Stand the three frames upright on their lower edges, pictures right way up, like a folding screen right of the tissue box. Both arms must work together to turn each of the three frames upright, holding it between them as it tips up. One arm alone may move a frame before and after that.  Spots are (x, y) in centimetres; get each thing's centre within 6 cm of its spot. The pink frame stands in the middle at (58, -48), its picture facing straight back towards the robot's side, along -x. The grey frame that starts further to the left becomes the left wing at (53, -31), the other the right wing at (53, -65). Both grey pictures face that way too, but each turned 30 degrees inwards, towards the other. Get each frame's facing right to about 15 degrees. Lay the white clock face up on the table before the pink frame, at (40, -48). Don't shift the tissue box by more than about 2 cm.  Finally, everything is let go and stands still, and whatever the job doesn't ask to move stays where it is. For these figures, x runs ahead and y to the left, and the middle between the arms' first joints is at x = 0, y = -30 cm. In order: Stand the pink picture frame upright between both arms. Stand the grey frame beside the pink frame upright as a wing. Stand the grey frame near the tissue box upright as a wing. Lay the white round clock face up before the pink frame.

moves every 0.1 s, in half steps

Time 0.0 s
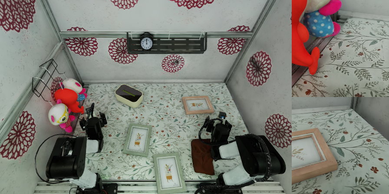C551 R602700365535526590594494466092 L413698373459528587591505541091

R499500504499502504466 L508500500498502500463
R497500505497504505466 L516498499494504499463
R493498513495510515483 L535496497489506496481
R493490523494518521500 L552492496483510493500
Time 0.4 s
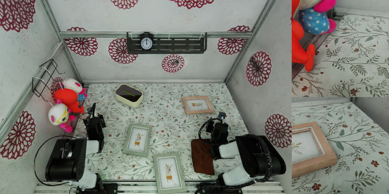C551 R602701366535531588593496464058 L416698372462531587592505538055

R487484532494524529500 L570488498475512491500
R488490530489530534500 L578490495469512490500
R491504525482534539500 L588498489460514488500
R492510521477536542500 L589510481451514488500
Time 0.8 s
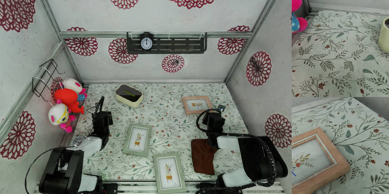C551 R599698373539540583588510454058 L431693374474541587596503527055

R490512518474540546500 L595514476446514487500
R489516516472540547500 L600514471443516489500
R485526513468542549500 L611514467439520488500
R484534507465542550500 L620518463433522487500
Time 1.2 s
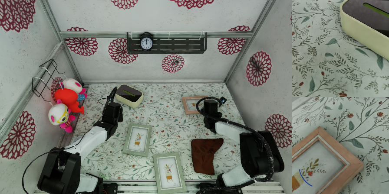C551 R597696381540556572575526439058 L450689374488560579599501514055

R480532508463544554500 L624524460427526485500
R476528509462544558500 L628522454426526485500
R471526512461546562500 L628518450426528485500
R470528508460548565500 L629516447426528485500
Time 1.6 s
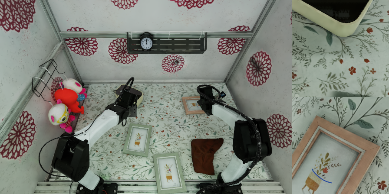C551 R592697389534575557553535423058 L473688374506580559600494499055

R468528506458548567500 L630514443425528487500
R473526503456550567500 L628510440425528487500
R474524497459546559500 L621508439429528488500
R474522489461540551500 L613506437431526490500
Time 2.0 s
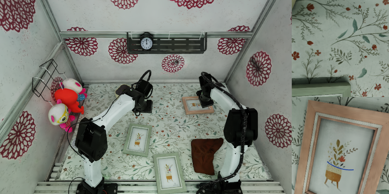C551 R589698397519589541523536410058 L497686373521592533597482486055

R476522477465530540500 L586506440440522494500
R482518476471522531500 L565508442445518497500
R489514473478514520500 L536510442455512501500
R497510477484510511500 L519510449463508503500
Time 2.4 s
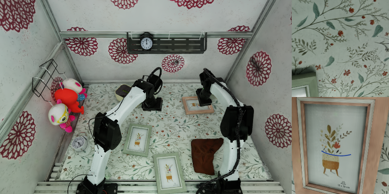C551 R586700396508595531509530405058 L510686371529595514595474481055

R500508480487506505500 L503510454473504505500
R503508484489504502500 L496510460478502506500
R504508489492504500500 L494510468485502505500
R506508491492504500500 L495508474487502505500
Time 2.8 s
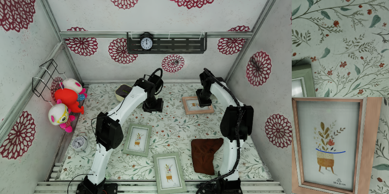C551 R585700395507596528507528404058 L510686368529595509594473481055

R506506493494502499500 L496508479489502504500
R503504495 L496508479489502504500
R503500495 L497508483491500504500
L498506487493500503500
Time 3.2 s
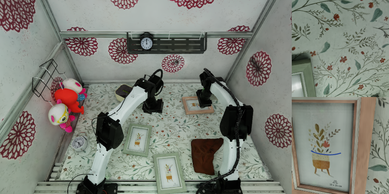C551 R586701394507596526506525403058 L510687366527596505595474481055

L499504494
hold
hold
hold
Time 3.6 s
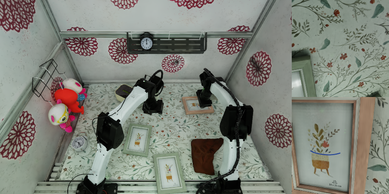C551 R586701394507596526506525403058 L510687365527596504595474482055

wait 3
R506512499499500504500
R511524496498498510500
R522552490494496519500
R527576485492492529500
R520580490494490527500
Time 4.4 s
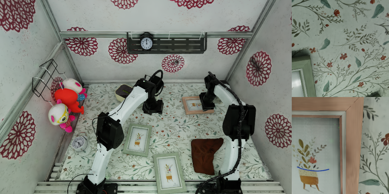C551 R592708391501598522502522402058 L510687365527596504595474482055

R509578496497488524500
R491568504500488518500
R482562507502488513500
R478550508502490509500
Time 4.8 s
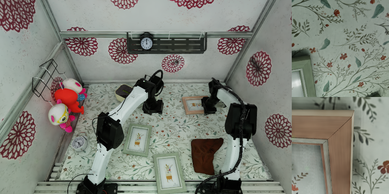C551 R594717390494598521502521402058 L510687365527596504595474482055

R482540507503492507500
R485528505501494504500
R485522501499494504500
R486518499499494504500
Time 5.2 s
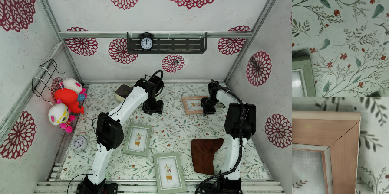C551 R594719392493597522502523403058 L510687365527596504595474482055

R486518497497494505500
R485518495497494505500
R485518495497494505500
R487516495497494504500
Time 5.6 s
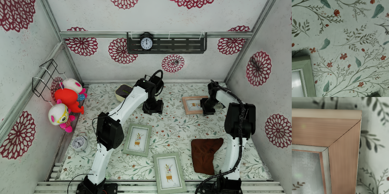C551 R593721391492597522503522403058 L510687365527596504595474482055

R490510498
R492504498
R494500499
R496500499
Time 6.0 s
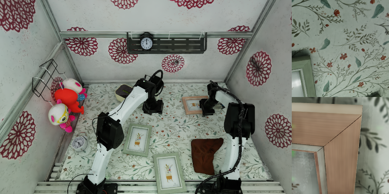C551 R592722391491597521504521402058 L510687365527596504595474482055

hold
hold
hold
hold
R500500500500502500460 L499496485
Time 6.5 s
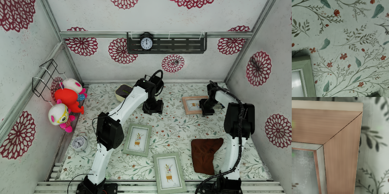C551 R592722391490597521505521402049 L510687365527596504595474482055

R500500500500502500460 L500494471
R500500500500502500461 L497492456
R500502498500502500475 L497480444
R500502498500502500475 L498464459507500497500
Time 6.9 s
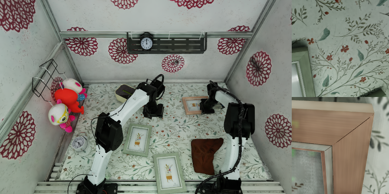C551 R592722391490597521505522403025 L510690360525597500595475482055

R500502498500502500475 L498460479509500496500
R500494498 L495470493507498497500
R500486498 L493482494
R502466498 L491484494
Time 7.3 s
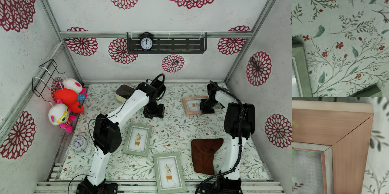C551 R592722391490597521505522403025 L511688359527596502595474482055

R500448498 L491484494
R493422494500494500490 L493484494
R484400491502488498490 L493486494
R458402475506468499490 L495492497
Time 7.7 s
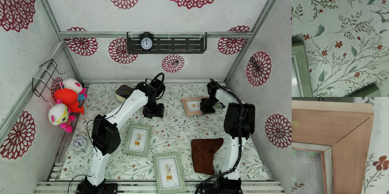C551 R591718388490598515507516402025 L510685358528596504595474482055

R435408460510450500490 L496500497
R419422447512438500490 L498504498
R412442439512432502490 L498504498
R414458440509430504490 L500504500
